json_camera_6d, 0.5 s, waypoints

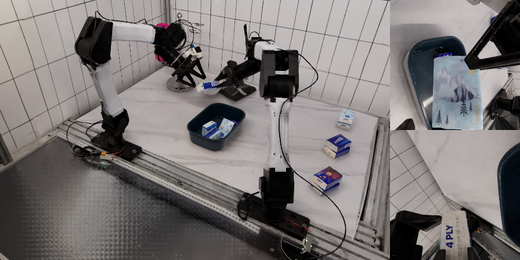R 89 -181 1154, -80 32 50, 32 94 -9, 17. L 10 -190 1144, 74 64 21, 45 -24 -86, 75. Camera 718, 1 -80 -59
{"right": {"position": [0.089, -0.181, 1.154], "rotation": [0.501, -0.093, 0.860, 0.325, 0.942, -0.087], "gripper": 0.017}, "left": {"position": [0.010, -0.190, 1.144], "rotation": [0.500, -0.732, 0.463, 0.453, -0.235, -0.860], "gripper": 0.075}}

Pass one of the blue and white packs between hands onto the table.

{"right": {"position": [0.089, -0.181, 1.153], "rotation": [0.504, -0.100, 0.858, 0.330, 0.940, -0.084], "gripper": 0.010}, "left": {"position": [0.033, -0.180, 1.150], "rotation": [0.477, -0.748, 0.462, 0.428, -0.262, -0.865], "gripper": 0.076}}
